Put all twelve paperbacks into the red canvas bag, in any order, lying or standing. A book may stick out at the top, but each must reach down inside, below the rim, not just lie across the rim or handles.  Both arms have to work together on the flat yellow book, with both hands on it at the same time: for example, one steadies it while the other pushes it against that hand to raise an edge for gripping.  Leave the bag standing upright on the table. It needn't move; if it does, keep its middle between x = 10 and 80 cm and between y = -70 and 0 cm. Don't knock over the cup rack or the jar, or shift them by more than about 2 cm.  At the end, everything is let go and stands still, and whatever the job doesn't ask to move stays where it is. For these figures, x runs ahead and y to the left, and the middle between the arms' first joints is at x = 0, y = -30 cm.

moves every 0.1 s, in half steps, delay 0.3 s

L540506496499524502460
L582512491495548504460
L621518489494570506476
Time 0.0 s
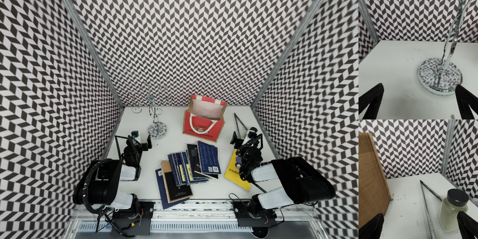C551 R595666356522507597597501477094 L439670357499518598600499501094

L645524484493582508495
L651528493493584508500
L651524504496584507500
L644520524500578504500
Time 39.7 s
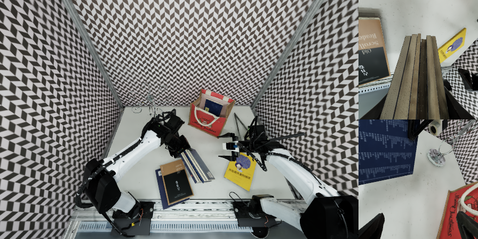C551 R550653329416545529503451587093 L507654321558581496574449544050

R478374396567480545500 L495336501529488420490
R469392377566474542500 L501348503533496429490
R458424372554472539500 L514360504535506442490
R451440372547472535500 L524370507535512449490
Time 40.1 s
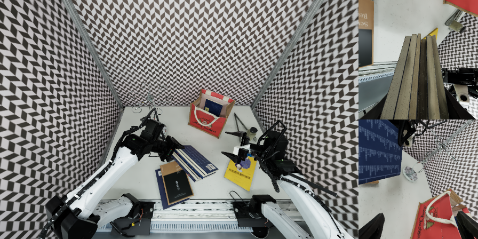C551 R551634322411516543518428566093 L499643317575565512548434557050

R463454403535480531500 L530372509535516453490
R479458434530494527500 L530376509536516456490
R474456485523506521500 L527376509536516459490
R460454516519510516500 L527378509536516459490
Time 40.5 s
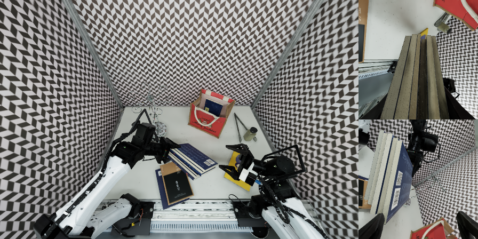C551 R542629302404493527521417552093 L496640317580557517537430561050

R452458534515512514500 L526382507537516462490
R454454542513514513500 L527390505535516465490
R465440531519512516500 L526406504529514471490
R476428521522508518500 L522432506523512477490
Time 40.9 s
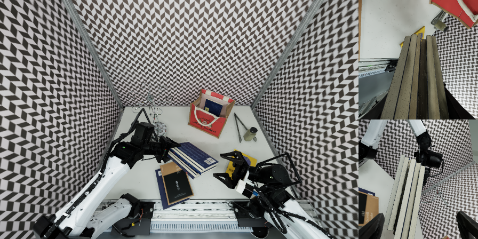C551 R534630296403488519520417552093 L496637317583553518534427559050

R492426514524508519500 L516458508516508484490
R502432508522506518500 L511478509512504491490
R508438502519506516500 L507486509510502495490
R509444501517504515500 L504492509507500497490
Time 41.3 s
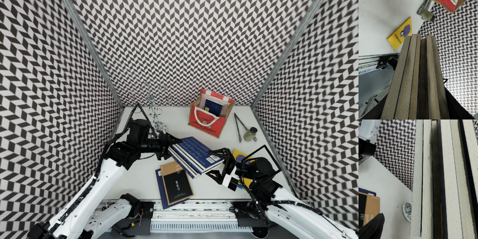C551 R526633300402491520519418554093 L499627317589542519528419551050

R507448500513502513500 L502496508
R508452498513502513500 L501498505
R507456497512502512500 L501502505
R507464497508502510500 L498508503
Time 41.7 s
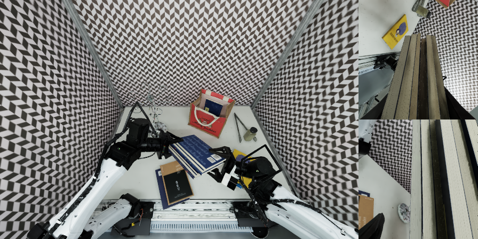C551 R526630301403488522521416551093 L500625317590539518526416547050

R505474499505502508500 L498510503
R503484502 L497512501
R502494504 L499512502
L497510501
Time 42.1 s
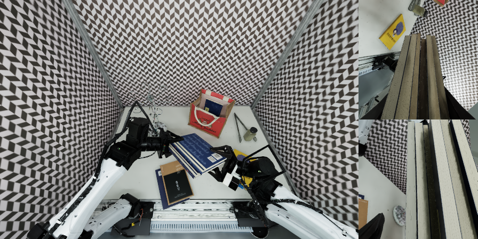C551 R526626301404484521524415547093 L500623318591537519525414545050

L497510501
L497510501
L497508501
L497508501
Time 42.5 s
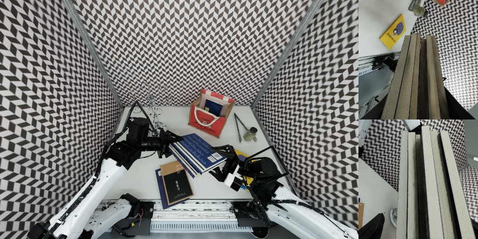C551 R527624300404482521526415546093 L500623318591537519525414545050

L499506502
L499504502
hold
hold
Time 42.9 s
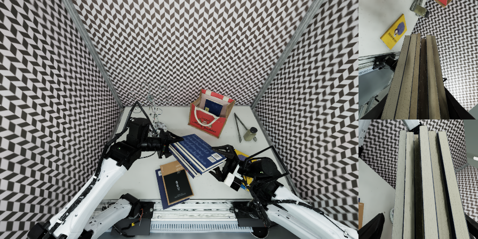C551 R527624301404482521526415546093 L500624318591538519526415546050

hold
hold
R497502498495504492460
R496504495492508486460
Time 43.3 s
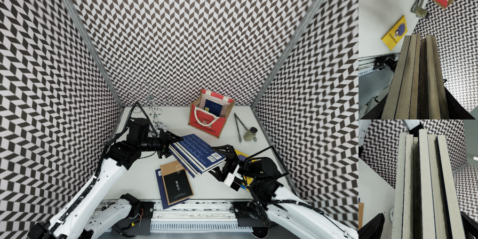C551 R527624301404482521526415546093 L500625318590538519526415547050

R497498493495506490460
R498498492500502496460
R499496495504500498460
R500494496505498499460 L498502503
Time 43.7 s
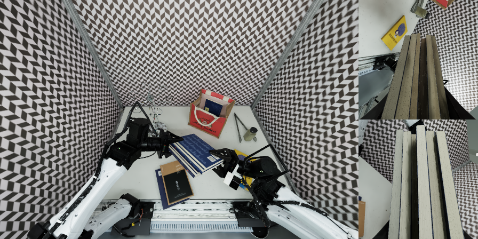C551 R526624301404485524525416548053 L500624318590538519526416547050

R500494496505498499460 L498502503
R499494495506498501490 L498500503
R499494495506498501490
R499494495506498501490
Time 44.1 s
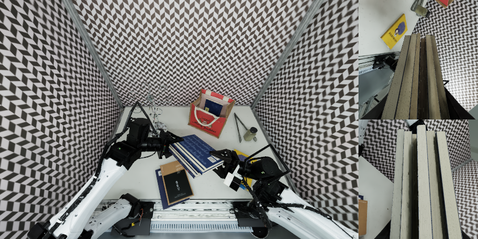C551 R526624300404486525525416549050 L500624317591538518526416547049

R499494495506498501490
R499494495
R500494496
R500494496
R500496496
R500496496
R500496496
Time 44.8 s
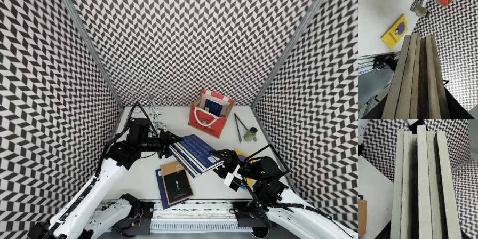C551 R526624300404487525524416548050 L500624318591538519526415547049

R500494496
R500496496
R500496496
R500496496 L499502502500500500540
R499496497 L499502502500500500540
R501496498 L500504500499500502537
R502490501 L500516496495500504507
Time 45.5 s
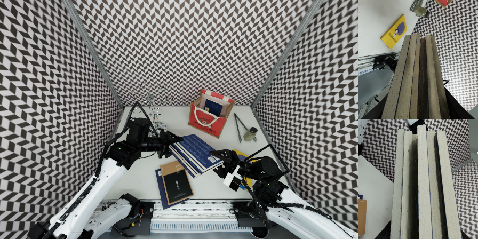C551 R526624300404487525524416548050 L500624318591538519526415546053

R503488502 L501516494495500504500
R503488502 L501516494495500504500
R503488502 L500516496495500504500
R503488502 L499516497495500504500
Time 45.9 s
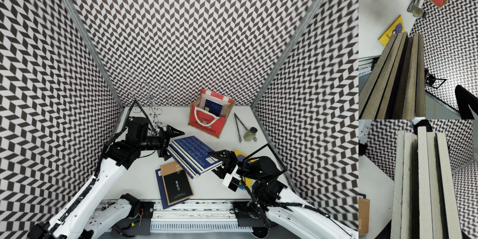C551 R526625300404488524522416549050 L500622319591536520524414545093

R505484499505502503490 L472510474492506505500
R507482497507502504490 L444506450490512508500
R505486499503504502490 L419494428492512505500
R506488501503504502490 L409482415495510501500
R511488502498510496490 L415494412489506503500
R517484503493516491490 L425510415480502507500
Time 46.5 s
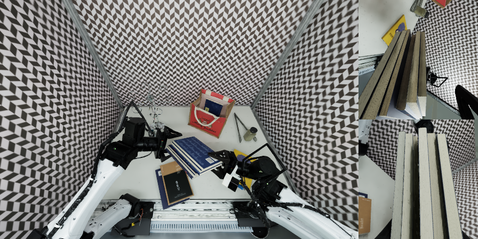C551 R526626300403490523521416550050 L495622317590538519526415545093

R532460510493524489490 L432542422464494513500
R541426517498532487490 L435564426453486516500
R549384550505540484490 L440584436445480518500
R556362578510546483490 L446596447440474522500
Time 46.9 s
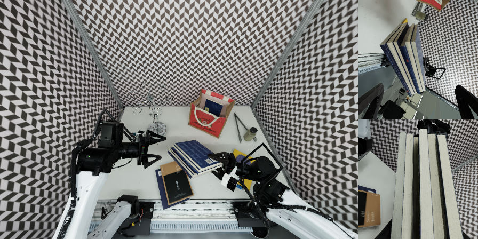C551 R527631300404499527517420557050 L479618309588540525526414544093

R557366607510548480490 L453610458436470522500
R554386621509548477490 L454622463433466523500
R547414624503544476490 L457626470431460522500
R543430623497540475490 L459626475434456521500
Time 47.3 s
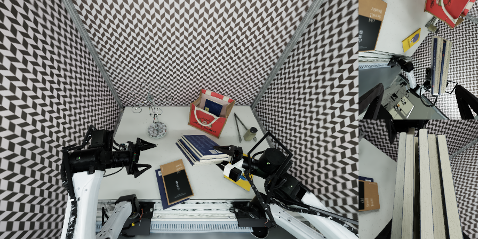C551 R533620307410512543518421559050 L469627304580553529526426562093

R543430619496536476490 L462626482437452520500
R542422621499534478490 L463628485438450521500
R542420621500534481490 L466628487439448520500
R540424620498532485490 L468628488441448521500
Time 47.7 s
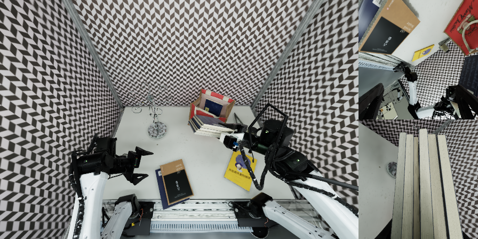C551 R540612330427530562521424562050 L463644302568568527520447582093

R538434616494532487490 L468628488444446520500
R537442613493532489490 L468626488448444520500
R533448601493530491490 L472618485451448520500
R532452591493528496490 L476610481455452517500
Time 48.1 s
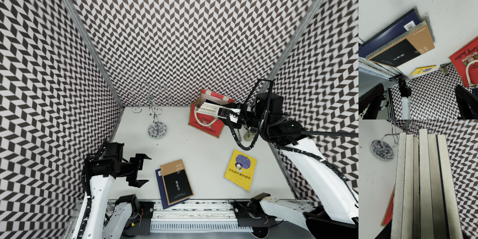C551 R546608352444545570524428566050 L459662302556579524505468595093

R527452575496526500490 L480590474458462515500
R525454564497524501490 L486576466462472512500
R517452550503518502490 L488552465470482508500
R513450540507514504490 L491538464475488506500
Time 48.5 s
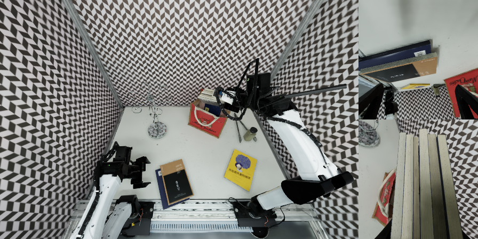C551 R550607371459556572529434569050 L457677302545587520486485598093

R511452521511508504490 L493528465478492505500
R510452506511506504490 L495526462477494503500
R509452496514504504490 L494526459477494503500
R507448497516502505490 L494526459477496503500
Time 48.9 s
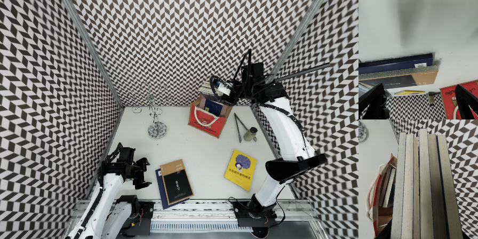C551 R551606381466560572534437569050 L456682303542589519479489597093

R504446500517502506490 L498522461480496502500
R503446499519500504490 L497514470483498501500
R503448499517500503490 L498508480490498501500
R503452499517500503490 L499504490
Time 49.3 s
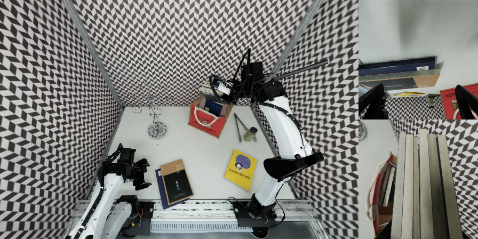C551 R552607381468562572535438570050 L455684301541590517477492597093

R503460499514500504490 L500502496
R502476501508500502490
R502484497
R501486494
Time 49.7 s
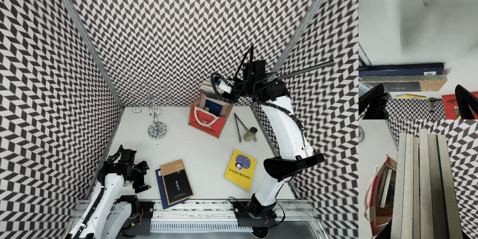C551 R552603381467558574536435567050 L455685298540591512476498597093

R499490495
R499492495
R499492495
R499494495
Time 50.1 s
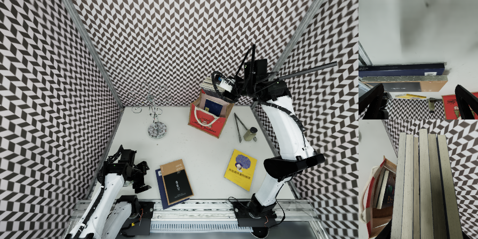C551 R553601382467557576537434566050 L455686298540591511476498597093

R499498495
hold
hold
hold
R499506502
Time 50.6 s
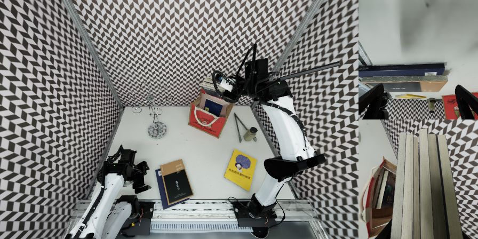C551 R553600381467556576537434565050 L455686298540591511476498597093

R499506502
R499506502
R499506502
R499506502
R492510509502496504490
R485516514507492509490
R481540516504488512490
R480554518502486515490
R483570517499488518490
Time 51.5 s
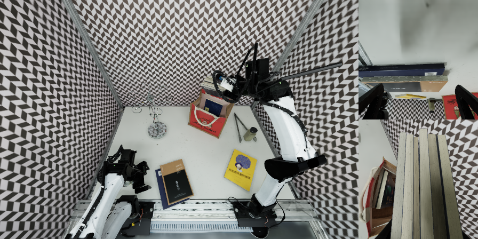C551 R552600381466555576537433565050 L455686298540591511476498597093

R485580517496490523490
R489586514489492526490
R493588512485494528490
R502584520481494528490
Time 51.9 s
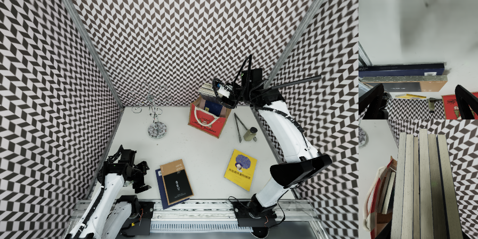C551 R551612382460557572537438569050 L455686298540591511476498597093

R509584524479496527490
R516582535477496526490
R519600546474496524490
R516608547470494519490
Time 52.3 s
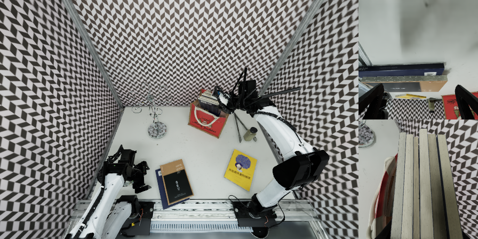C551 R553627384455560566543450575050 L455686298540591512476498597093

R515602537468496514490
R500568519477494512490
R487532502487492511490
R483516494489490510490
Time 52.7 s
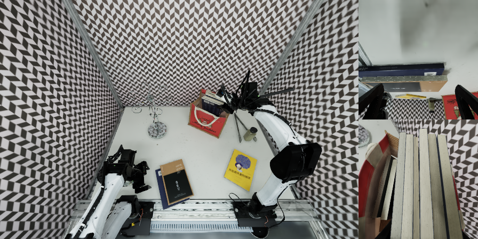C551 R559637391452561564549458577050 L455686298540591512476498597093

R484516492489492510490
R484516492489492510490
R485522493489492510490
R486522492489492507490
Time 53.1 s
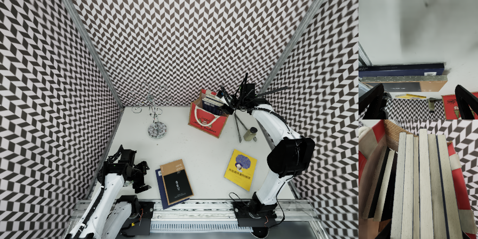C551 R561641393452563562550462578050 L455686298540591512476498597093

R490522494490494505490
R494520494491496504490
R499514495495498501490
R499512495
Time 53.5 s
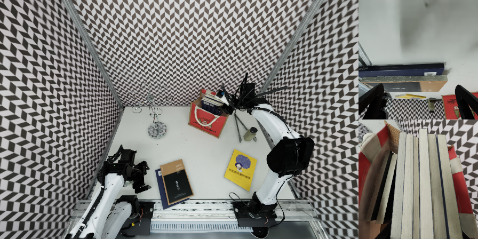C551 R559641393449562560549464579050 L455686298540591512476498597093

R499512495
R499512495
R497512493
R499512495
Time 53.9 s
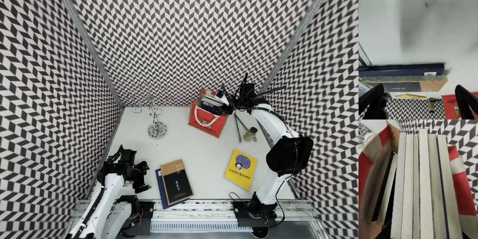C551 R559642393448562559549465580050 L455686298540591512476498597093

R499512495
R499510495
R499510495
R499510495
R500510496
R500510496
R500510496
R500510496
R500510496
R500510496
R500510496
R500508496
R502508497
R502508497
R502508497
R500508496496502500514 L500500500500500500461
R500508496496502500513 L500500500500500500461
R502508497496502500511 L500500500500500500479
R511510502499506495500
R513512505497508493500
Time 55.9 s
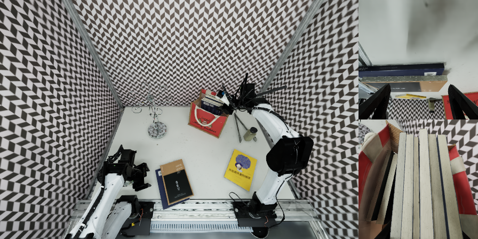C551 R559641393446561558548466581056 L455686298540591512476498597065

R514512504497508493500
R517492483492508493500
R517470459487506495500
R521430433483508497500
